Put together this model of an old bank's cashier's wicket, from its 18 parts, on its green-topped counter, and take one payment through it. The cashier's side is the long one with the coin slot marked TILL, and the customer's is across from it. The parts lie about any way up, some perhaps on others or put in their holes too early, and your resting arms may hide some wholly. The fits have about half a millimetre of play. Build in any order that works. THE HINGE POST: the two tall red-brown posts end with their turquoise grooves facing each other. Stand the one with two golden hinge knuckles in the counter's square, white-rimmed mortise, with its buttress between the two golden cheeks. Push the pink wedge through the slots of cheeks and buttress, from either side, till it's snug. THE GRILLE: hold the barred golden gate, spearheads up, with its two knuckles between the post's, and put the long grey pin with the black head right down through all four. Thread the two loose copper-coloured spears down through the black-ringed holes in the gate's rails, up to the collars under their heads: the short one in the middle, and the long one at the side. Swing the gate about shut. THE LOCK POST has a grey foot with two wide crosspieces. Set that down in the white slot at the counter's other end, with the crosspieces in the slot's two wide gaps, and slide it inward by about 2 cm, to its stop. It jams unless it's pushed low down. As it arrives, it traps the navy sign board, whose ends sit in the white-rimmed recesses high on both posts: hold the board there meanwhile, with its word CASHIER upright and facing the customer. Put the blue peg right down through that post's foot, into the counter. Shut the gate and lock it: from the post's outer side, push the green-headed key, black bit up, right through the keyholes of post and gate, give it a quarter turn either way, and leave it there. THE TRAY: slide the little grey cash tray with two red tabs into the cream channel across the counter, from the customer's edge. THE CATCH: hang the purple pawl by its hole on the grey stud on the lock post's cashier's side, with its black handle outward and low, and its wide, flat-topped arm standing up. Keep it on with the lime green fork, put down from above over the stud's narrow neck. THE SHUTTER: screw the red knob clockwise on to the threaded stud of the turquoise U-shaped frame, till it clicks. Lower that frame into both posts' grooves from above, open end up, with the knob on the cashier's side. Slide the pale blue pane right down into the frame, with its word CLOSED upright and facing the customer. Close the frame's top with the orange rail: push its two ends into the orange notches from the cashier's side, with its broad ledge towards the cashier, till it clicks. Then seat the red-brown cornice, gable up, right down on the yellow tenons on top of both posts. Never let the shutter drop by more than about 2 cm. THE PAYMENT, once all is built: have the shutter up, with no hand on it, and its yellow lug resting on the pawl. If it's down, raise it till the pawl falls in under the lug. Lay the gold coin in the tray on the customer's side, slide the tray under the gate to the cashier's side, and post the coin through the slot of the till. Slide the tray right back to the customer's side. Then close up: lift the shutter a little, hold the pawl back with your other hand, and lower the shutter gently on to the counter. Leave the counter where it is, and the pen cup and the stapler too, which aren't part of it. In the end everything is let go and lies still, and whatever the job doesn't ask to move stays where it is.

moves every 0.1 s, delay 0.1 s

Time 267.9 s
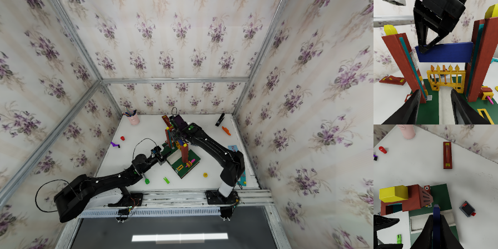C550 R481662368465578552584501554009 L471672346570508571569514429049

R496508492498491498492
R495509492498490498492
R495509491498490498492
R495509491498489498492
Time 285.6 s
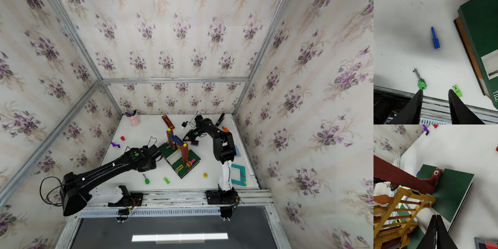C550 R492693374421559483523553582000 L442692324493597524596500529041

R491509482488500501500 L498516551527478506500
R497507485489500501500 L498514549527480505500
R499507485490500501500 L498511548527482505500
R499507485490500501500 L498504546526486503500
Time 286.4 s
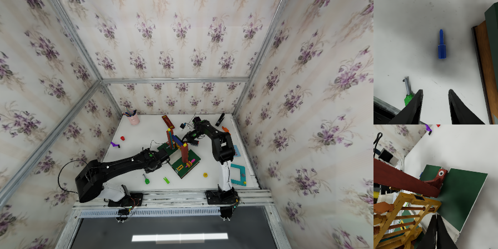C550 R489694370420556479521559578000 L442706329479594527588506547041

R500506495496500499500 L493498544521495503500
R500505497 L492498544521495504500
R500503500 L491498543521495504500
R500503501 L492496541521495504500
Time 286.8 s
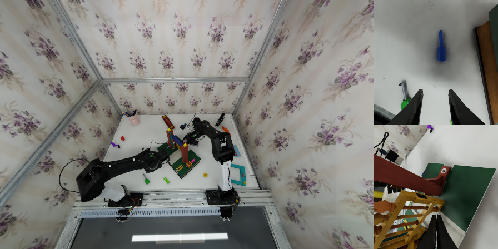C550 R489694369420556478522561576000 L442708330480594527588505548041

R500503501 L492493540521495504500
R500502501 L493491540521495504500
L492491539520495505500
L492491539520495505500
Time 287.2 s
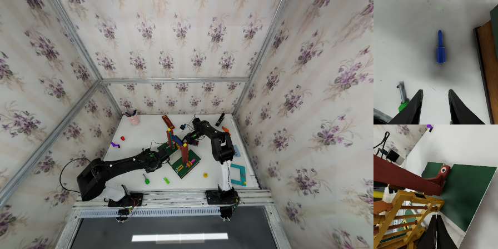C550 R489695369420556477522562575000 L442709331480594528588505548041

L492490538520495505500
L494489536520496504500
L496489531518498504500
L496490525515498504500
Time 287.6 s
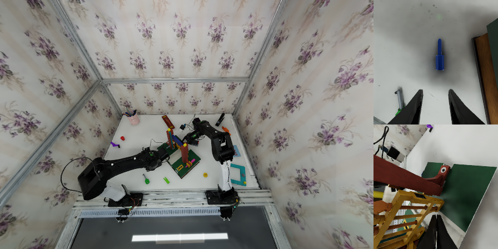C550 R489695369420556477522562575000 L441709335478592533586502551041

L496492520512499504500
L495493514509499504500
L495494510507499503500
L495496505504499503500
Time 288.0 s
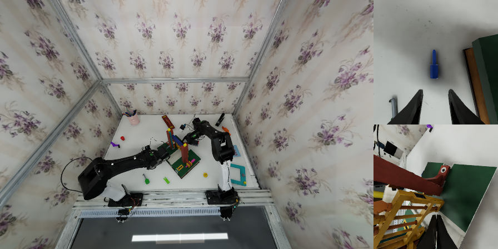C550 R489695369420556477522562575000 L441707340477588541586499551041

L496498502502500502500
L498499500
hold
hold
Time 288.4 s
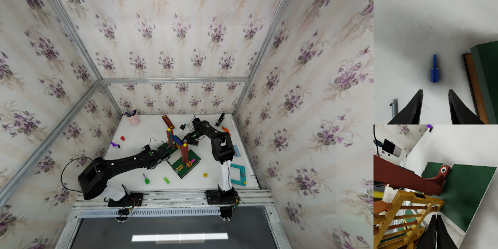C550 R489695369420556477522562575000 L440707340475587543586500552041

hold
R494500497 L497506503
R488501494499499500500 L495512506498501499500
R486500491 L493518509
R488499490 L496522511498502498500
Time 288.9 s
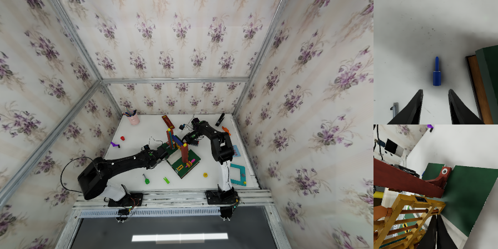C550 R486695368420556476521562576000 L437709342473587542585501552041

R491499490 L500523511498503497500
R492498491 L503522510499503496500
R493495492 L506517509499502496500
R494492494 L507514508500502496500
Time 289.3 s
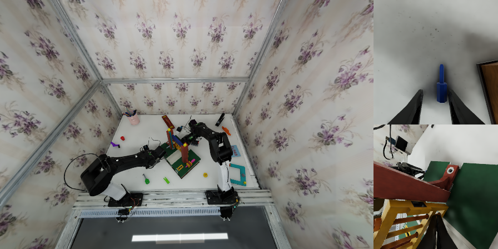C550 R483697364421556474521565573000 L434715344472587541585502552041

R495489495503501501500 L508509506499502496500
R496487496504501501500 L507506503499502496500
R502486501505501501500 L507504501499501497500
R508486506506500502500 L506504499498501497500
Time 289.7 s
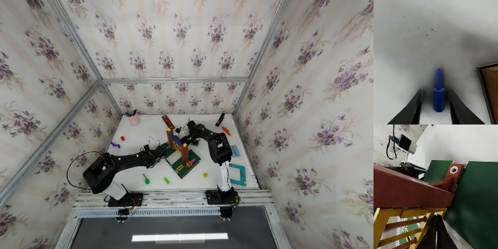C550 R481698363421556473522565572000 L434717346474587542586501551041

R514487511506500501500 L506504498498501497460
R518487515506500501500 L506504498498501497460
R515488514505500501500 L505504498498501498482
R511492508503500501500 L504504498498501498485
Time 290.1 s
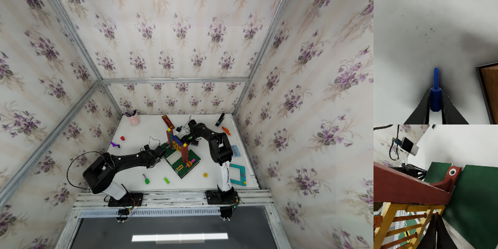C550 R483696365421556475521563575000 L434717346474587542586500551016

R506497501 L503504498498501498485
R505499500 L503504498498501499485
R504499501 L502496498
R504499501 L502491498
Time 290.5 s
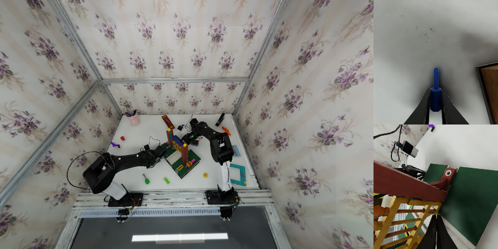C550 R485695367420556476521562575000 L434717346474587542586501551016

R502498501 L503486499
R501498501 L503486499
R501498501 L501483500
L499480502
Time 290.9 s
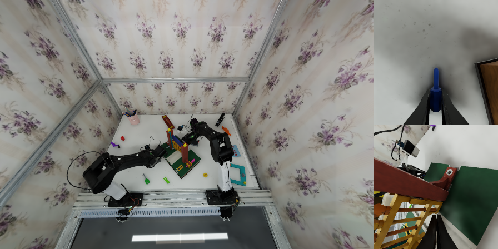C550 R485695366421556476520562576000 L436717345476589539586501550016

L499478504503499500490
L499475505504499500490
L500474506505499500490
L499475506505499500490
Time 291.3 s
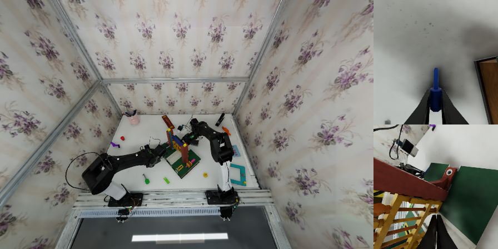C550 R485695366421556476520562576000 L436715344477590537587502550016

L499479506505499500490
L498482506505499501490
L498483506505499501490
L499483506505499500490
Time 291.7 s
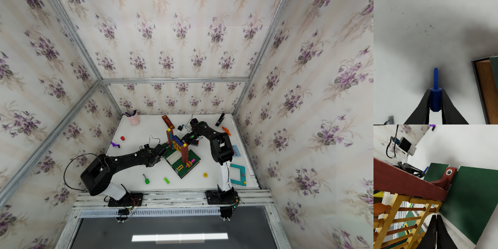C550 R485695366421556476520562576000 L436714344477590537587502550016

L499483507506499500490
L499485507506499500490
L498490505504499501490
L497496503502499502490
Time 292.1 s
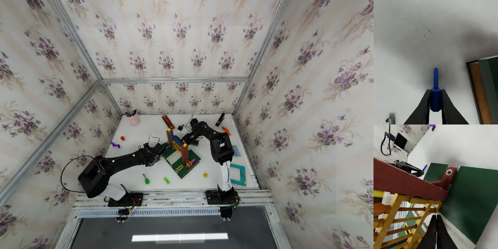C550 R485695366421556476520562576000 L436710345478589540586499550016

L497499502
L498500501
hold
hold
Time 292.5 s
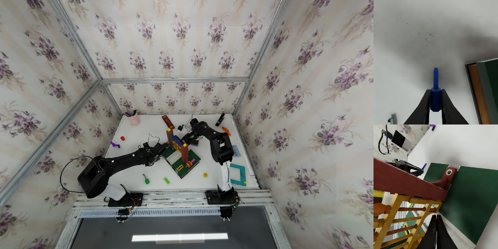C550 R485695366421556476520562576000 L436709346476588541586500551016

hold
hold
L493489486492502501490
L485476472485504501490
L483466459479505498490
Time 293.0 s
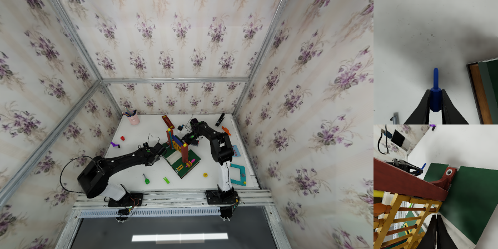C550 R485695366421556476520562576000 L434708345475589539586502550016

L483464450474505496490
L489470444471505493490
L493475441469504491490
L501478444470502487490
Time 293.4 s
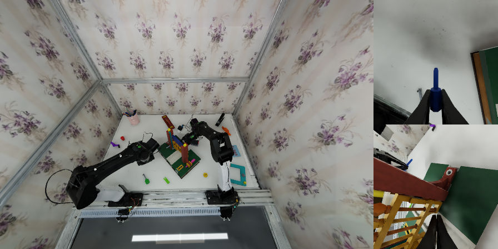C550 R485695366421556476520562576000 L430693334482596522588506547016

L507477449472499484490
L514478458475496481490
L519478464477494480490
L523479473479491479490
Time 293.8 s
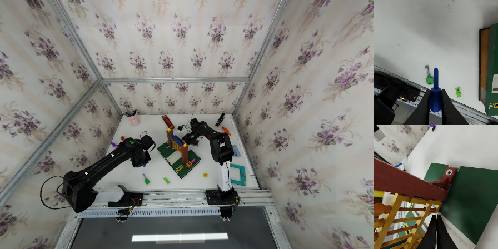C550 R485695366421556476520562576000 L432685324497600502586502550016

L526479480481488478490
L528482490481486478490
L529483496482485479490
L530484505483485479490
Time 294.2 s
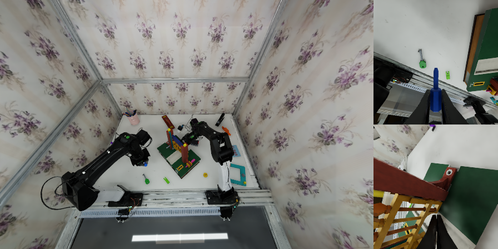C550 R485695366421556476520562576000 L437679323514599492580494559016

L530484511484484479490
L528485518485483479490
L527485523485483479490
L525487528485483479490
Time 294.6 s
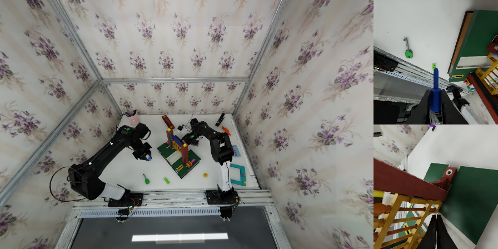C550 R485695366421556476520562576000 L444674332534593486566488574016

L525488532485483479490
L520491521488488483490
L520493522488489483490
L520493527489488482490
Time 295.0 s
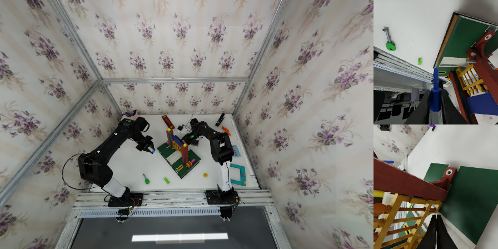C550 R485695366421556476520562576000 L447673342547587484554487583016

L518494527489489484490
L518498531488490483490
L519499533488490482490
L518499532489491482490
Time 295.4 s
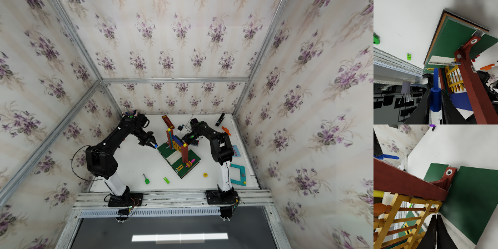C550 R485695366421556476520562576000 L450673352557580483543488589016

L520503532487491482490
L523505534487492481490
L522504530488493482490
L525508528487494481490
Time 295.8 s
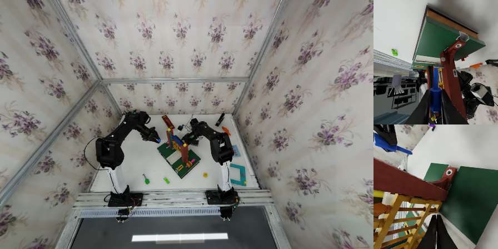C550 R485695366421556476520562576000 L454676364567572481535492593016

L526508524487495481490
L528507523487496481490
L525509518488497483490
L523508512489498485490
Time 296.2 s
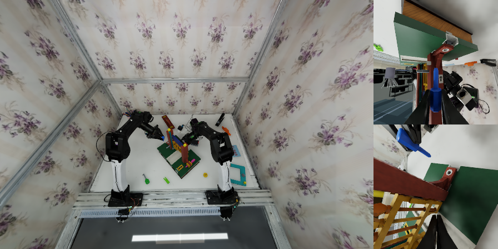C550 R485695366421556476520562576000 L459682373576561478530497595016

L520506507491498487490
L518504505492498488490
L516502503493499489490
L514503501494499491490
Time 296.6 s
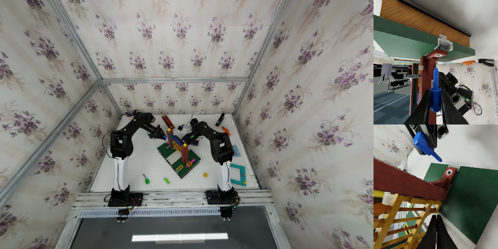C550 R485695366421556476520562576000 L461684376579556477529499596016

L513504500494499492490
L511506498495499492490
L511508497494499492490
L510511496493499493490
